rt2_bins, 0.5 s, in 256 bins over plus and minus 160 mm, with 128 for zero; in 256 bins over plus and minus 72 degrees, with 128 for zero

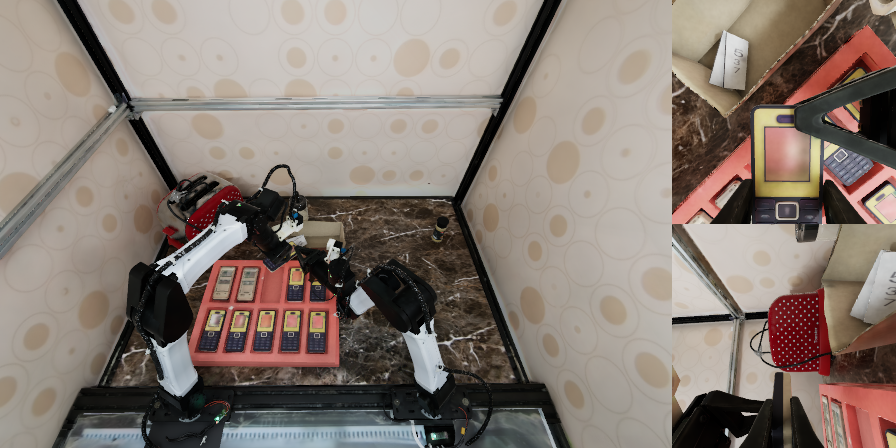R 392 50 135, 71 71 2, -3 5 -100, 14. L 368 100 155, 21 -20 -96, -71 -70 -1, 48. Camera -129 -55 885, 64 -1 -77, -1 -100 0

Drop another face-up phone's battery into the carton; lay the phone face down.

0 128 128 128 128 128 128 255 128 128 127 128 128 128 82
